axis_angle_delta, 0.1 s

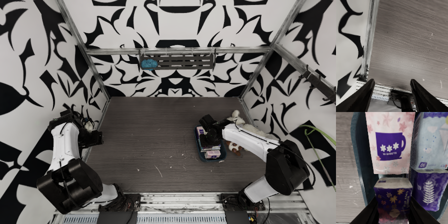R 286 -164 73, 16 0 -99, 7 -100 1, 41. L 244 453 163, 14 3 -99, 26 -97 1, 70. Camera -54 65 801, 63 0 -78, 0 -100 0

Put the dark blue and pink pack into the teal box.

right position: 0.5 0.3 -1.4; rotation: 0.52 -0.71 0.47 0.9; gripper: 3.0
left position: 0.0 0.0 0.0; rotation: 0.44 -0.89 -0.09 0.1; gripper: 7.1
